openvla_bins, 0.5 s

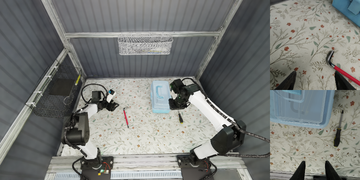R 261 121 800, -3 48 87, 100 -6 7, 31. L -162 105 949, 57 -1 82, 75 41 -52, 65. Camera 884, -2 -63 -77

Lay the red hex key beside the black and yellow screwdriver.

78 125 131 132 123 121 87 96 138 120 121 99 104 182
